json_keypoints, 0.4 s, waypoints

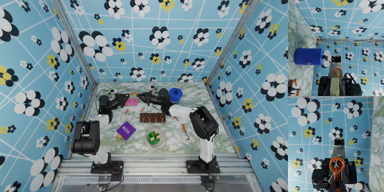R 404 106 240, 31 95 1, -1 1 -100, 6. L 413 176 235, 64 -77 -1, 2 1 100, 8. Camera -116 65 884, 62 0 -78, 0 -100 -1
{"right": {"points": [366.6, -7.9, 238.7, 404.3, 105.9, 252.7, 404.1, 106.2, 226.9]}, "left": {"points": [336.1, 268.7, 236.1, 412.9, 176.3, 249.3, 412.4, 176.1, 221.4]}}

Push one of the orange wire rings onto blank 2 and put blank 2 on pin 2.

{"right": {"points": [364.2, -6.2, 238.5, 400.0, 108.2, 249.6, 399.8, 108.5, 229.6]}, "left": {"points": [326.8, 293.9, 239.7, 402.2, 200.5, 249.0, 401.8, 200.3, 229.0]}}
